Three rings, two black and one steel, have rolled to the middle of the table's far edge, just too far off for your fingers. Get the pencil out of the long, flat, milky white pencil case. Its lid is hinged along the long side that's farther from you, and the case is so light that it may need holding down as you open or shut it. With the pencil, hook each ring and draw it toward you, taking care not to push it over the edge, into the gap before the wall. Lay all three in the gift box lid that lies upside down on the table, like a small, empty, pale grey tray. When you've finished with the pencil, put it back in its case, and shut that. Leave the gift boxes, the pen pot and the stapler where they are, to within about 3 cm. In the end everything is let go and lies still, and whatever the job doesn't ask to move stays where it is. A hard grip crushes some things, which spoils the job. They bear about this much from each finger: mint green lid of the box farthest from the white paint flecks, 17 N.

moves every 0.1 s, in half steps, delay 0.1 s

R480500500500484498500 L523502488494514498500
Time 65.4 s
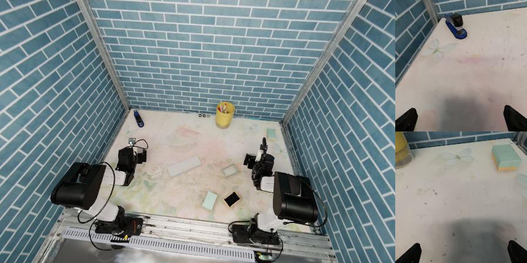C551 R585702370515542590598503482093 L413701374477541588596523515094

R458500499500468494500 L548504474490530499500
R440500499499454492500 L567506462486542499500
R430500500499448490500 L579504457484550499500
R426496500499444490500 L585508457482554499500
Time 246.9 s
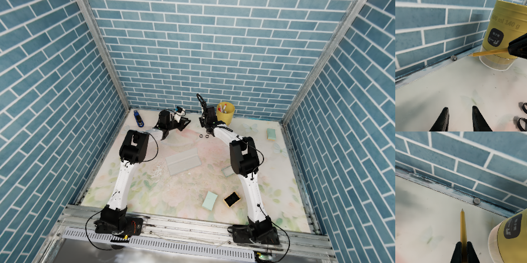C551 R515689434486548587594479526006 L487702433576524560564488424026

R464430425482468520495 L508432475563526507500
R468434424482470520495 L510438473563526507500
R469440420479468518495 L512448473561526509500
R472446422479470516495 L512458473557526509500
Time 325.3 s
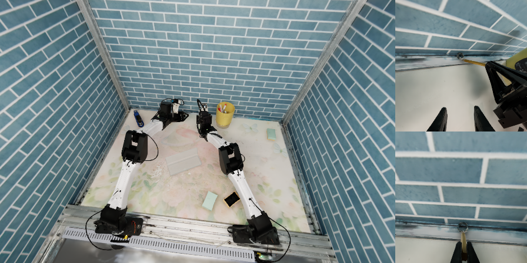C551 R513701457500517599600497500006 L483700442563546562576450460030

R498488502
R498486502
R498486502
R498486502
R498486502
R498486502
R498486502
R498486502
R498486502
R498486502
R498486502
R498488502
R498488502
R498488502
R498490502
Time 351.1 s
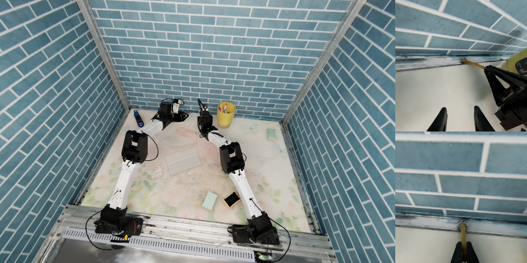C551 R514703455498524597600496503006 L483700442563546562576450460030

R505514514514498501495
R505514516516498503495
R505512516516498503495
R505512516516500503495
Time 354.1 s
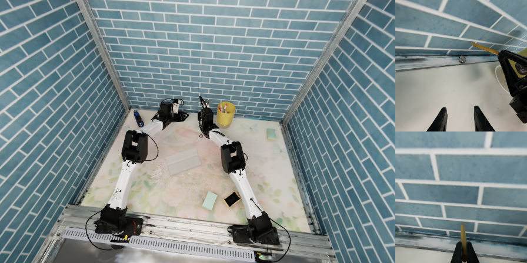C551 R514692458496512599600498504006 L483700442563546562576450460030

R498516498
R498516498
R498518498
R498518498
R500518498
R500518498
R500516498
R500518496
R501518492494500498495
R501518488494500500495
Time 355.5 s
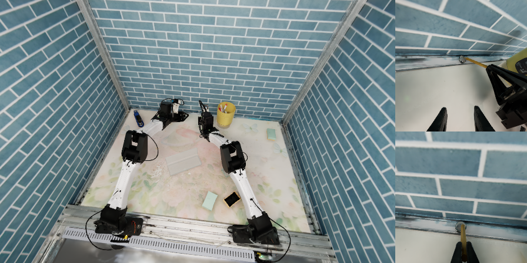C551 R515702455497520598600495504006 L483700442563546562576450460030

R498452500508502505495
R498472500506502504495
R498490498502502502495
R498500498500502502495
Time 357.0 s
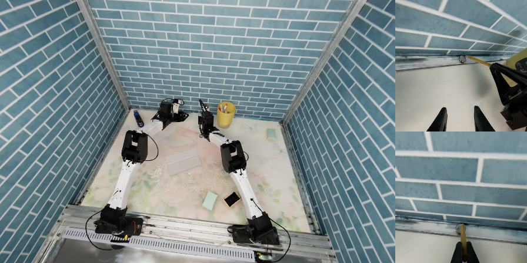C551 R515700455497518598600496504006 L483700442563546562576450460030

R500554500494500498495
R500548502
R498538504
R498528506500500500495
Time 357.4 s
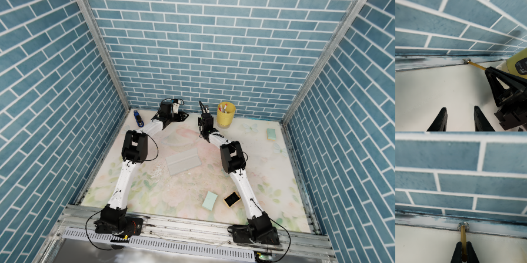C551 R515704455497520598600496504006 L483700442563546562576450460030

R499528508
R501528508500500500495
R499526508
R498526506500500500495
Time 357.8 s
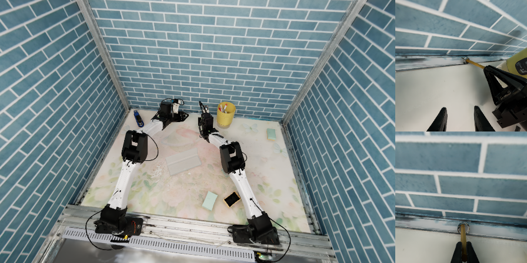C551 R514704456497518598600496504006 L483700442563546562576450460030

R498524506
R500524506
R500524506500500500495
R498524506
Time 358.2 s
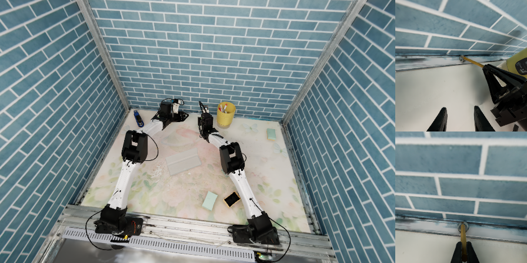C551 R514704457497517598600497504006 L483700442563546562576450460030

R498522506500500500495
R498518504
R498520502
R498522500
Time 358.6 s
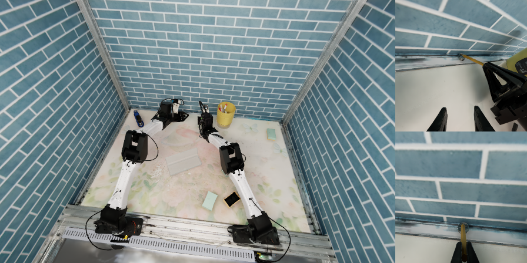C551 R514703457497515599600497504006 L483700442563546562576450460030

R500522500
R500524500
R500524500
R500524500
R500522500
R500518500
R500512500
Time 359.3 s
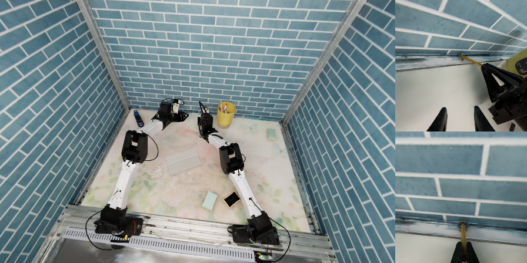C551 R514705457497516599600497504006 L483700442563546562576450460030

R500508500
R500508500
R500508498
R500508498
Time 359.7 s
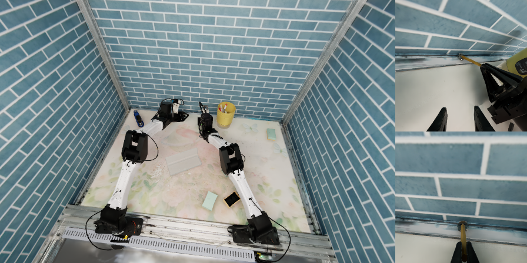C551 R514705458497515599600497504006 L483700442563546562576450460030

R500508498
R500508498
R500506498
R502508498
R502508498
R500508498
R500494500500500500495
R500482500502500500495
R500470502504500502495
R500458502
R500448502506500502495
R498436502506500502495
R498428500506500502495
R500422500
R502418500
R502414500506500502495
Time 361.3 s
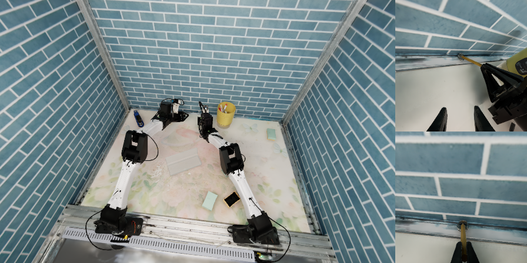C551 R514705457497517599600497504006 L483700442563546562576450460030

R502414502508500501495
R500416502510500503495
R498416502512500503495
R498418504512500503496
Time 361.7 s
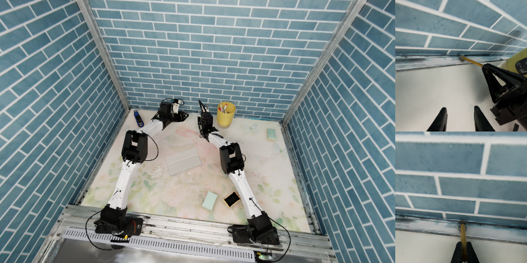C551 R514704457497520598600496504006 L483700442563546562576450460030

R498418504512500503496
R500418504512500505495
R500420504514500505496
R500432504512500505495
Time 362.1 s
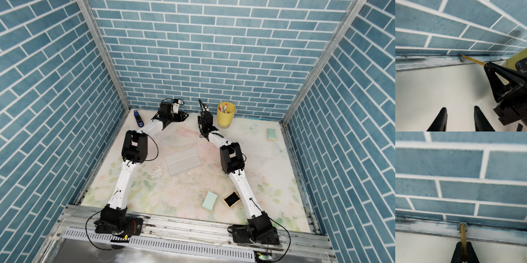C551 R514701457497519598600496504006 L483700442563546562576450460030

R498458504510500503496
R498490502
R498512502
R500516502
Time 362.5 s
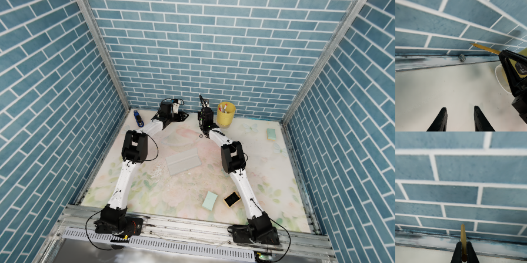C551 R514692458496514599600498504006 L483700442563546562576450460030

R500518500
R500518500
R500520500
R500522500
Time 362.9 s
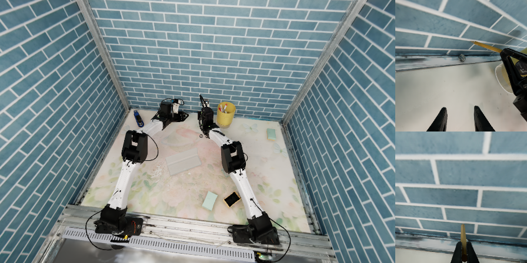C551 R514691458496512599600498504006 L483700442563546562576450460030

R500522500
R500522500
R500522500
R500520500
R500512500
hold
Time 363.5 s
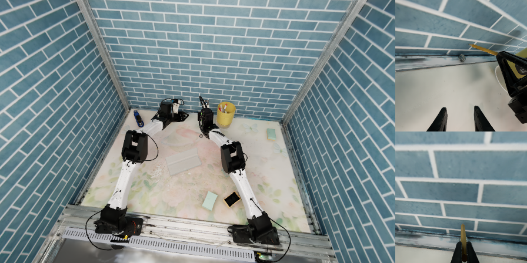C551 R514694458496514599600498504006 L483700442563546562576450460030

R500494500
R502494500
R502494500
R500494500
R500494500
R500494500
R502494500
R500494500
R500494500
R498492496498500500496
R495490492496500500496
R495488490494500500496
R495486486492500501496
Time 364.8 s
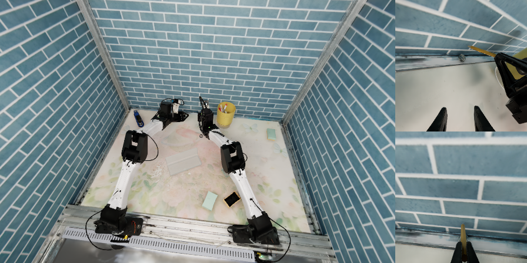C551 R514695458496515599600498504006 L483700442563546562576450460030

R495478484492500503496
R491464485492500503496
R489450485496500504496
R485442485496500506496
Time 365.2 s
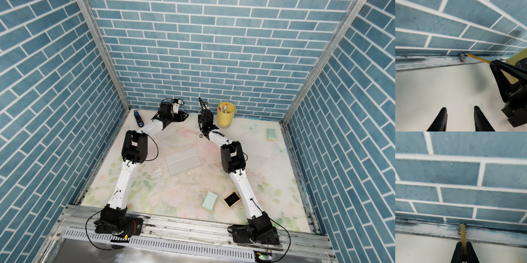C551 R514699456497520598600496504006 L483700442563546562576450460030

R485452487498500506496
R485466489498500506496
R487484491
R489494491496500504496
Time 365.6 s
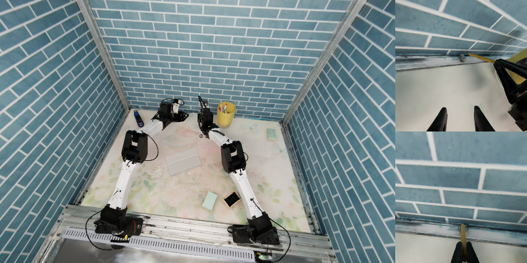C551 R514697455497522597600496504006 L483700442563546562576450460030

R493504493
R495512492494502502496
R495518492494502502496
R498522494494502502496
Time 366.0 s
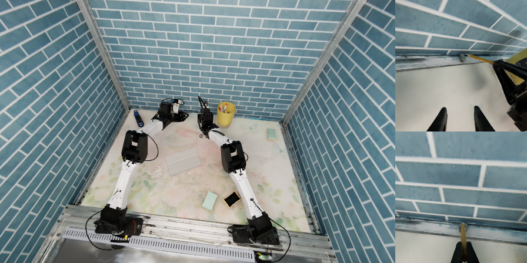C551 R514697455497523597600496504006 L483700442563546562576450460030

R496522494
R498528494494500502496
R500532494492500503496
R500536494492502501496
R500540494492502501496
R502546494492502501496
R502546494492502501496
R502544494492500501496
R502544494492500501496
R500542494492500501496
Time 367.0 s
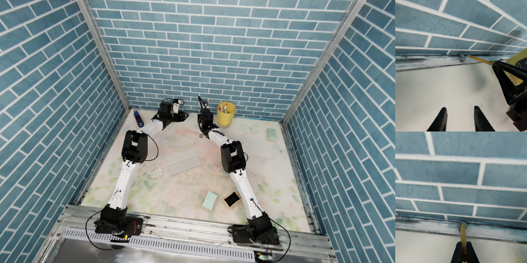C551 R514698455498524597600496503006 L483700442563546562576450460030

R500538494492500501496
R500538496492502501496
R500536496494500502496
R500528496494500500496
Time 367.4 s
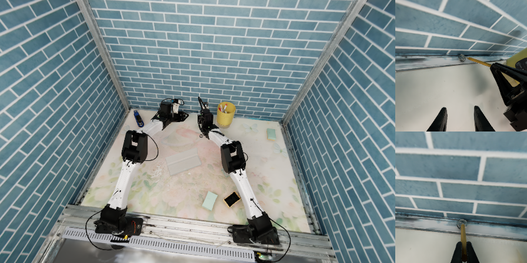C551 R514701455498525597600496503006 L483700442563546562576450460030

R500514496
hold
hold
hold
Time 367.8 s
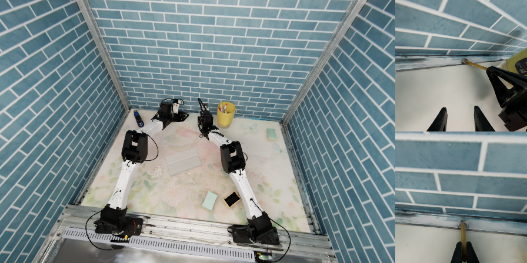C551 R514703454498527596600496503006 L483700442563546562576450460030

R502508500
R504514500496500500496
R506518500
R506522500
R504524500
R500526500
R500528500498500498496
R500530502
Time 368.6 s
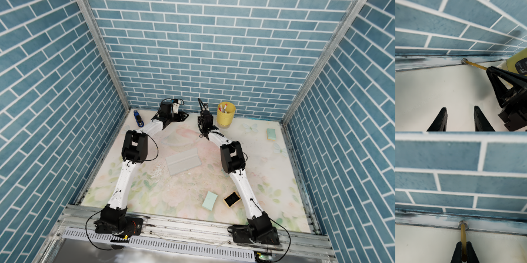C551 R514703455498526596600497503006 L483700442563546562576450460030

R500528502500498498496
R502528504500498498496
R500528504502498498496
R500526506
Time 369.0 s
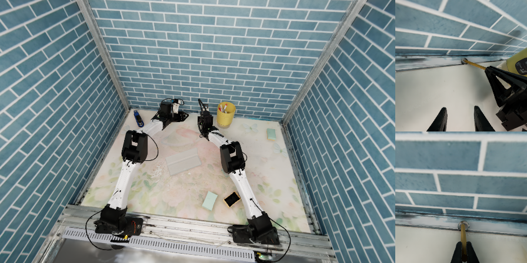C551 R514703455498524597600498503006 L483700442563546562576450460030

R500526506502498496496
R500526506502498496496
R500526506
R500524506502498496496
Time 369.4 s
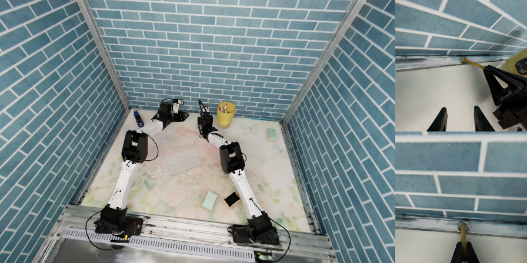C551 R514704456498521598600499502006 L483700442563546562576450460030

R500524506502498494496
R502524506502498494496
R502522506502496494496
R502522506502496494496
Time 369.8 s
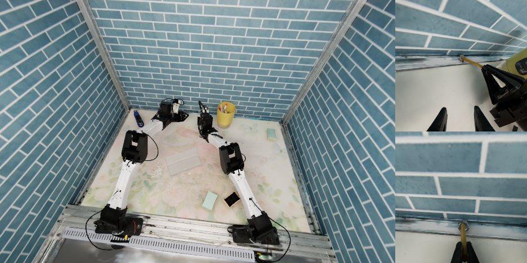C551 R514704457498518598600499502006 L483700442563546562576450460030

R502520506502498494496
R504518506
R504512506500498496496
R504508504
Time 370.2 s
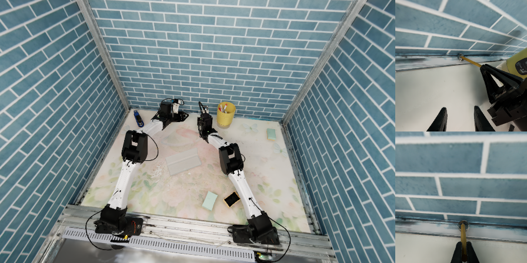C551 R513705457497516599600499503006 L483700442563546562576450460030

R504508504
R504508504
R504508504
R504508504
R504508504
R504508504
R506508502
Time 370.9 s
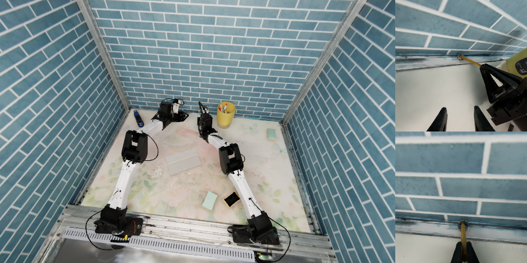C551 R513705457497516599600498504006 L483700442563546562576450460030

R506508502
R504508500
R504506500
R504508500
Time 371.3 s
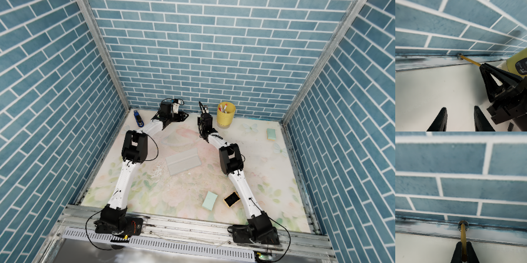C551 R513705458496516599600498505006 L483700442563546562576450460030

R502506500
R502506500
R502506500
R502506498
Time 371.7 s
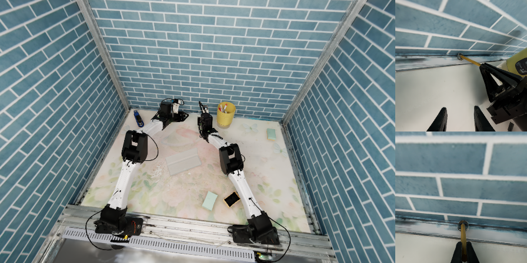C551 R513705458496516599600497505006 L483700442563546562576450460030

R502506498
R502492500502500500496
R502478500504500502496
R500466502506500502496
R500454502508500501496
R498444502510500503496
R496436502510500503496
R494430502512500503496
R492426501512500503496
R492426501512500503496
R492426501512500503496
R492426501512500503496
R492426501512500505496
R492428501512500505496
R494430502512500505496
R494434504514500505496
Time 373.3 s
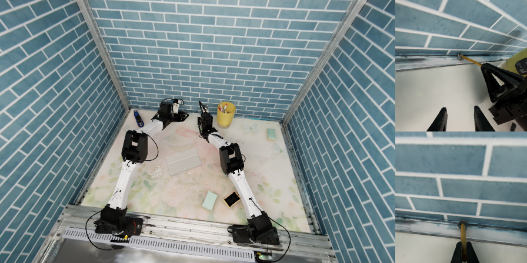C551 R514703458496517599600497505006 L483700442563546562576450460030

R498450504512500505496
R498472504508500503496
R498490502
hold
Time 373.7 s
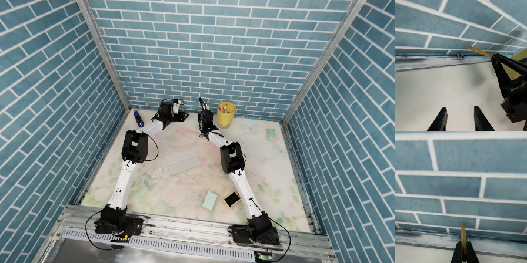C551 R513696458496512599600498504006 L483700442563546562576450460030

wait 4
R498494500
R498486498
R498484494496500500496
R499482492492500501496
R497480488488500501496
